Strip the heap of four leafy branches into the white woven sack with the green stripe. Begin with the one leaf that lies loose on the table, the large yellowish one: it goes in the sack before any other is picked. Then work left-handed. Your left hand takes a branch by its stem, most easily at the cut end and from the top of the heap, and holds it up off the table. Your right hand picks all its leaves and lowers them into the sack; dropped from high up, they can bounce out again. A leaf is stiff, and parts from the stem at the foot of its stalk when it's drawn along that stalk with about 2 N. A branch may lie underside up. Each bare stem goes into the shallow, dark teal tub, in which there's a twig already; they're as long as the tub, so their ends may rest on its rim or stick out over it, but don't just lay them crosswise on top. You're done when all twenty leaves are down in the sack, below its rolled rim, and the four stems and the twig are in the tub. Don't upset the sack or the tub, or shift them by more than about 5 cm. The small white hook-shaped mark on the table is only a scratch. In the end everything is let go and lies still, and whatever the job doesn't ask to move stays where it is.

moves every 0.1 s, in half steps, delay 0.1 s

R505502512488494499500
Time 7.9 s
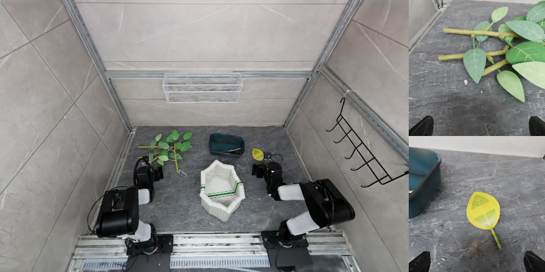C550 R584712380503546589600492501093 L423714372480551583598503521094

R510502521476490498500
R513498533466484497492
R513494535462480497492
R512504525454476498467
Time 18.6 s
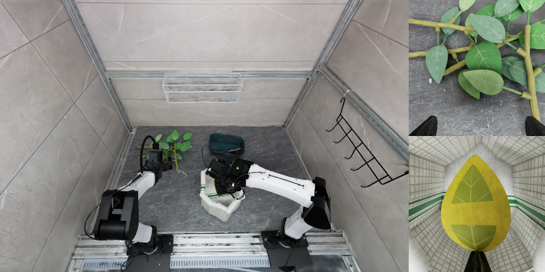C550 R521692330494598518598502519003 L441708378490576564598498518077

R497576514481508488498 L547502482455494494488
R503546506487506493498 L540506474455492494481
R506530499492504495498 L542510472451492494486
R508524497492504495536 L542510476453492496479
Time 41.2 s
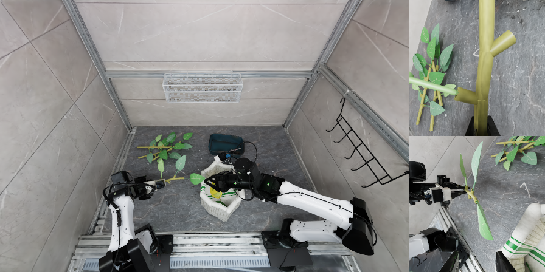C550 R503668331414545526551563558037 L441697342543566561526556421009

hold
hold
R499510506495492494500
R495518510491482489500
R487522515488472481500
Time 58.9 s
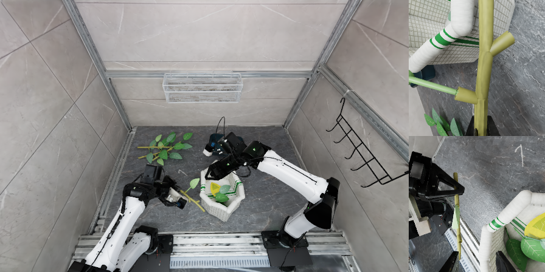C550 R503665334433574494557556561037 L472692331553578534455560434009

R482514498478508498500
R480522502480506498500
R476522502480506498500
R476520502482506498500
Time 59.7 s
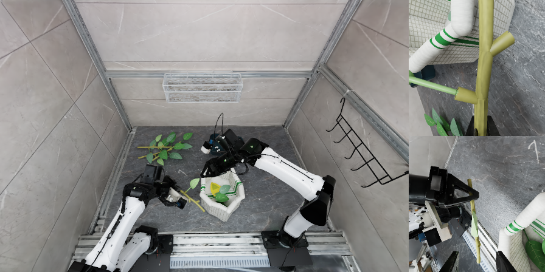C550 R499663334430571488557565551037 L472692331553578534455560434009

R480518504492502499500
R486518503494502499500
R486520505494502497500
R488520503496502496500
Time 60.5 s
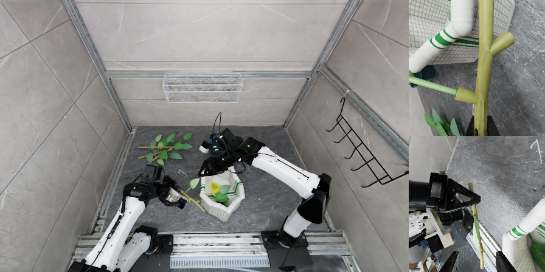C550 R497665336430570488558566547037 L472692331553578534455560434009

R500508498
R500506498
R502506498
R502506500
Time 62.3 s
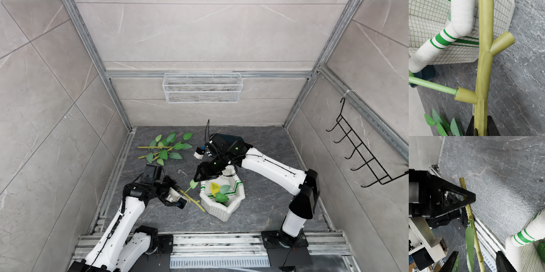C550 R491673331436574480563566541037 L472692331553578533455560434009

R477516492
R482518498
R488512503500502500462
R492506505500502500462
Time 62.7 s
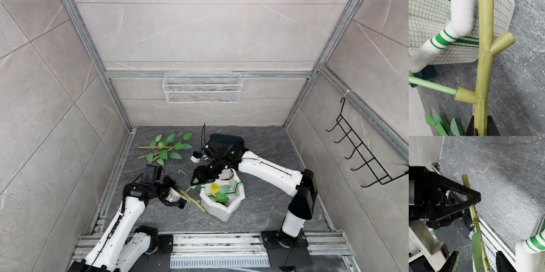C550 R488675330435573480563567540027 L472692331553578533455560434009

R496504502500502500484
R496504502500502500493
R496504502500502500493
R496502504500500500492
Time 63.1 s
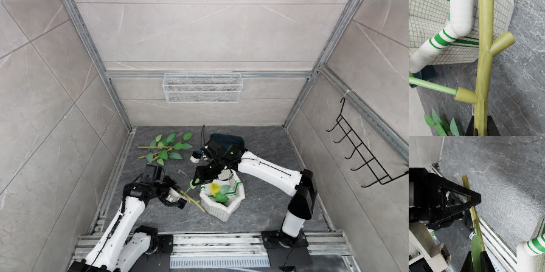C550 R488676330435573480563567540008 L472692331553578533455559433009

R505484510504502498493
R514468517510502495493
R518454521511504493493
R524446522513504493493
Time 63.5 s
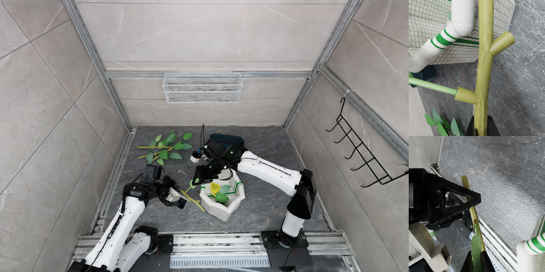C550 R488674330437575481565565540008 L472690332554577535455561435009

R526448518514502495493 L499508494
R523448516512502497493 L495514490494500505492
R521464512508500497493 L495514492494500505492
R521478508 L496510496
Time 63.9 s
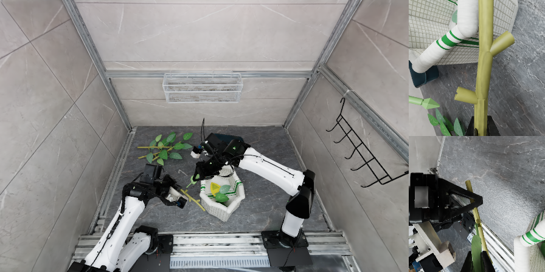C550 R489668332437577486566562543008 L472690331554577534455561435009

R518488504 L496508500
R516490505 L498506500
R514488505 L498504500
R512488505
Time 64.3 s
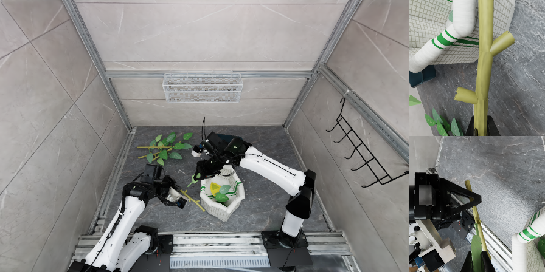C550 R490668332439578486567560543008 L472691331553578533455559433009

R508490503
R506494499
R504496498
hold
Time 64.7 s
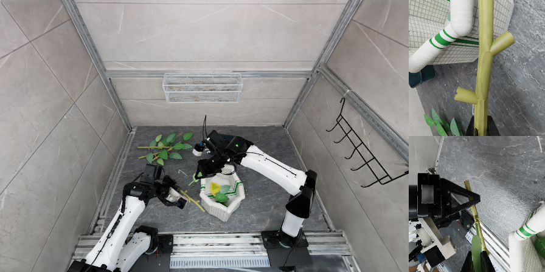C550 R492667333439578487567560544008 L472692331553578533454559434009

hold
hold
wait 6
R518496498506500499493 L483480516500494498492
R538494499510498495493 L467462531500490498492
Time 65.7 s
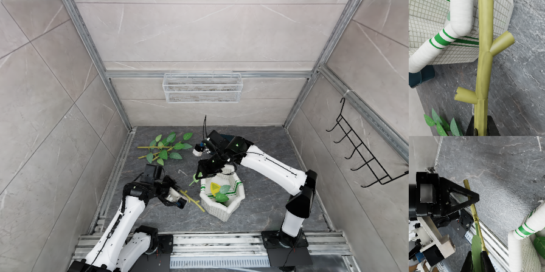C550 R492667333439578487567560544008 L471692331553578533454559433009

R544494498512498495493 L463452535500490498492
R568498494517496490493 L466442545504494496492
R585508490523496484493 L468446547501496494492
R574514491519496482493 L479456534501498494492
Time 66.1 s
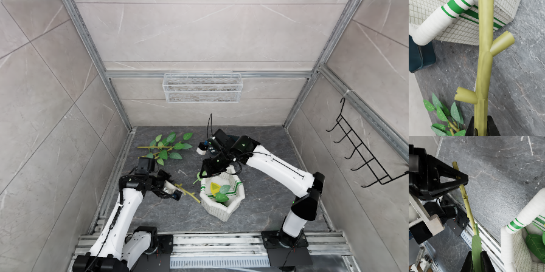C550 R499665333440580491567556549008 L463687339548580537460557429009

R570520496519494482493 L483460538503498494492
R566532498520494480493 L485466537503498494492
R568556498522492474493 L482466552503496494492
R564562498524492472493 L479466562504494496492
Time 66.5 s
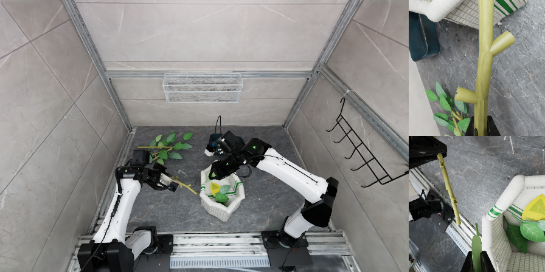C550 R509667332446584498569546556008 L459684346547580538462557427009

R551572504526490472493 L486468568506494495492
R539580509526490474493 L487470575508494495492
R523588512528488473493 L489472585510492497492
R515592515530488475493 L493474597510490499492
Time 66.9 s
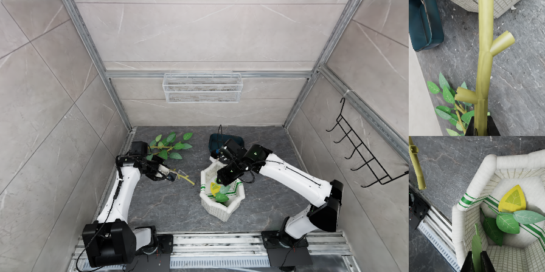C550 R516677332457590503572532561008 L456683354546580538464556425009

R507584511528488477493 L494474595510488501492
R505586514528488477493 L501478598512486503492
R506586518528490477493 L511480597512484505492
R505576516524492480493 L511480583510486505492
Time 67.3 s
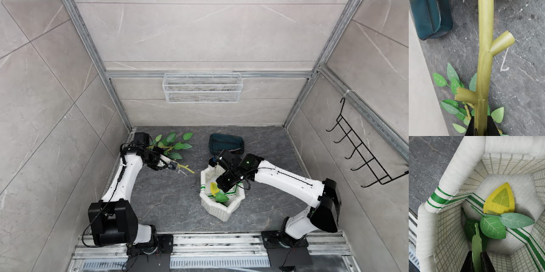C550 R518691333468594511570516569008 L456683369543580542467557425009

R505570514520494480493 L515480579512486505492
R503562512519494482493 L517478577512486505492
R505552508513496485493 L516478565512488503492
R506544503509496487493 L511478555510488501492
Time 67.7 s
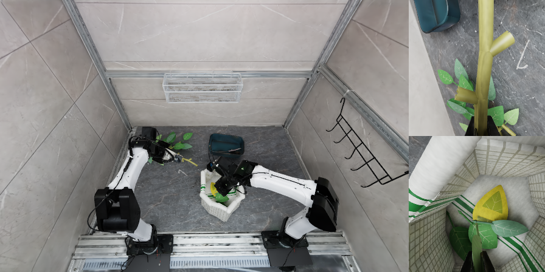C550 R518698334473595518569506572008 L459684378539581544467557425009

R506532503507498489493 L515478557510488503492
R506526499505498492493 L526478566512488503492
R508524497503498492531 L541480575514488505492
R510524495501500492531 L543482575514486505492
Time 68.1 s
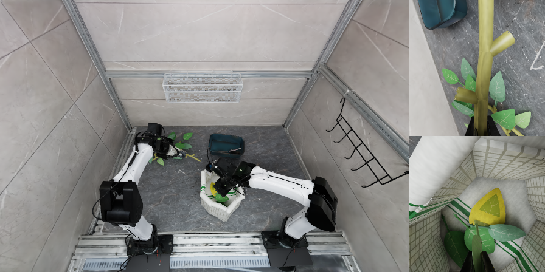C550 R517699336474594520568504573011 L462684383536581546468557424009

R512496499506500495522 L543482575514486505492
R514464505510498503500 L545478574514484505492
R522432500515498511500 L542478569516484505492
R532406493518498517500 L540478561516486503492
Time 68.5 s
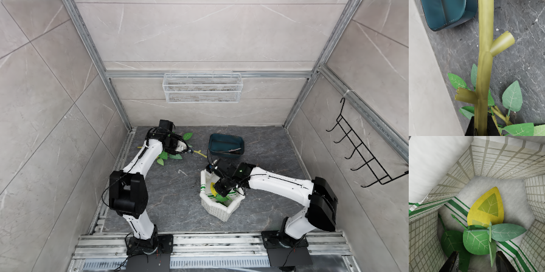C550 R518698336473594522567502574037 L471686392531582548467557425009

R539396487520500518500 L535480557514486503492
R533428489513500511500 L522476548514488501492
R535440485511500507500 L526476548514488501492
R537440483511500509500 L532478547514488501492
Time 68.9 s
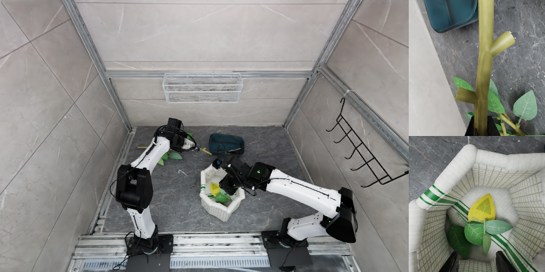C550 R522684334464588530566502575037 L476688396527582550467557425009

R542422478515500513500 L543478552516488501492
R544410480518502517500 L551484558516488501492
R544416480518502517500 L553486560516488501492
R529444487511502511500 L562488565518486500492
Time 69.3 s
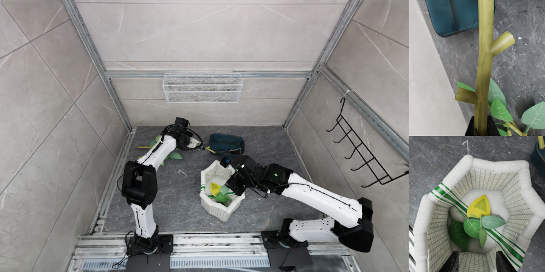C550 R527674331458583536566501575037 L482689400525582552467557425009

R515464493507500505500 L568492568520484500492
R506480497 L574494570520484502492
R502486500 L553486558518486500492
R500484500 L549490558520484498492
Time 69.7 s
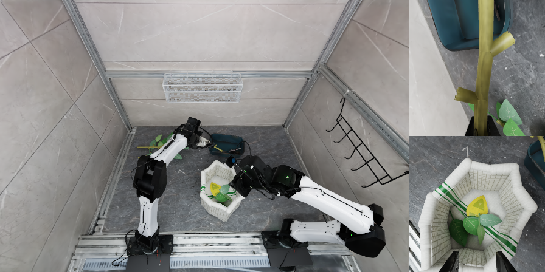C550 R530670330456581538566501575037 L495694407520581555466558426009

R500484502 L549492560520482498492
R500484502 L562498569522482498492
R500490500 L553494556520486498492
R500496500 L553502552518486498492
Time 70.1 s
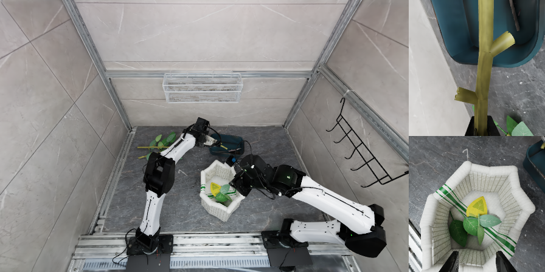C550 R530669330455581539566501575037 L503699413516580559467560427009

L549502558520484498492
L554506567522482498492
L545504552518484496492
L536506545518484496492
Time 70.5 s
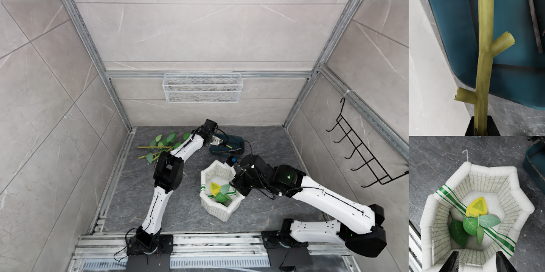C550 R530669330456581539566501575037 L510706419512578562468562428009

L528498544520484494492
L524492548520484494492
L524490544520486494492
L522488540518488494492
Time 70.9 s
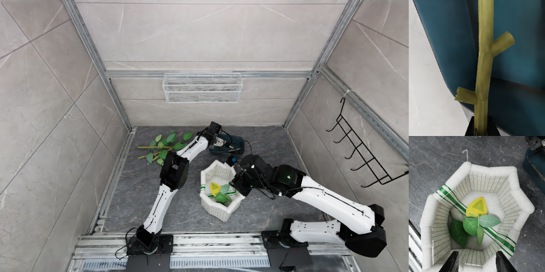C550 R530669330456581539566501575037 L513710422508576564470563428009

L519486534518488494492
L517484533517490492492
L517484531517490492492
L517482531517490492492
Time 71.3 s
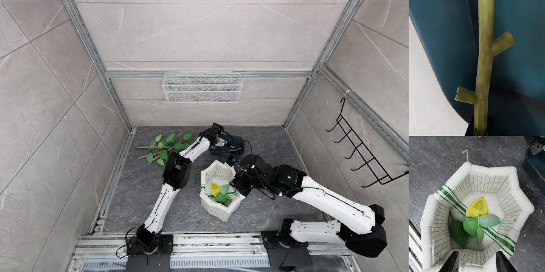C550 R530668330455581539566501575037 L514713424506576565471564429009

L517484531517490492492
L515484531515490493492
L513480529515490493492
L508476525515490493492
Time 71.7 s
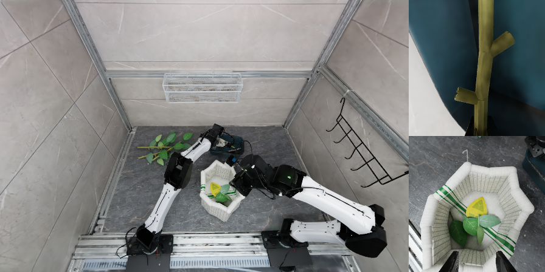C550 R530668330455581539566501575037 L515715426506574567472565430009

L508474521513492493518
L508472521513492493518
L508474519513492493514
L506476518512492495500
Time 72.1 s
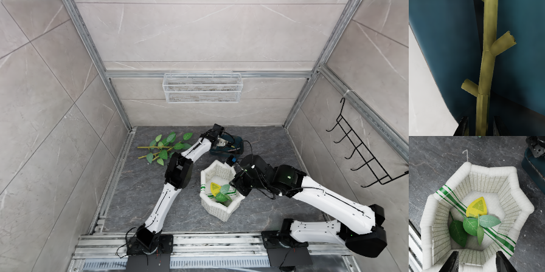C550 R530668330455581539566501575037 L516714426505573568473567430025

L505478516510494495500
L507484511508496495500
L505492506
L504500502
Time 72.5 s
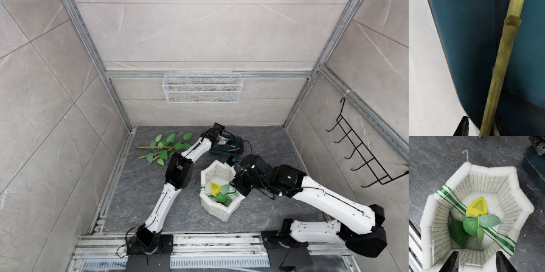C550 R530668330455581539566501575037 L516711428505570571477570433025

hold
hold
hold
hold
